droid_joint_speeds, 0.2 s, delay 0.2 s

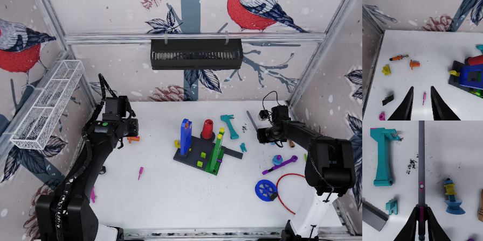R joints -3 110 74 -26 -5 -10, 456 -315 63, 47 8 -88, 14 -99 -1, 20. L joints -5 82 74 -40 -1 -5, 393 273 232, 66 -1 -75, 0 -100 2, 31. Camera -126 71 876, 65 0 -76, -1 -100 0

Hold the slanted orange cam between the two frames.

[0.00, 0.00, 0.00, 0.00, 0.00, 0.00, 0.84, 0.06, 0.34, -0.45, 1.60, -0.08, 0.04, 0.67]
